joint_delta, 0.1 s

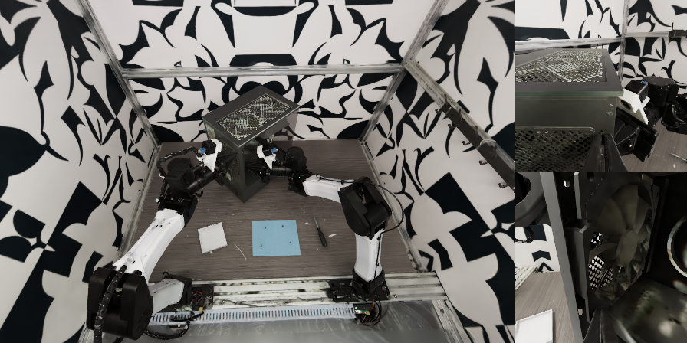R joints 30 117 74 42 -53 -1, 398 77 242, 13 99 -1, 99 -13 0, 0. L joints -12 71 49 23 35 0, 362 124 342, 66 -75 -1, -75 -66 1, 5. Camera -105 68 887, 60 -4 -80, -5 -100 1

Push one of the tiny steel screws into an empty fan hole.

R501501500502495500500 L499505503485478502495
